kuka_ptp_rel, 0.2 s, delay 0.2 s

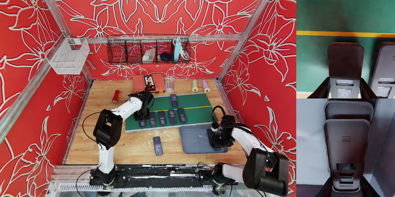R joints -12 74 37 -54 1 -17, 173 -343 26, 0 1 -100, 7 -100 -1, 46. L joints -30 115 88 -60 -3 -35, 343 118 57, 7 1 -100, 11 -99 -1, 47. Camera -99 63 864, 61 2 -79, 0 -100 -2

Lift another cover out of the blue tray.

R: PTP_REL {A1 -1.37, A2 -1.00, A3 5.38, A4 -7.01, A5 -2.11, A6 -1.41}
R: GRIP(0.6)
L: PTP_REL {A1 -0.07, A2 -0.10, A3 -0.22, A4 0.19, A5 -0.04, A6 -0.05}
L: GRIP(8.4)
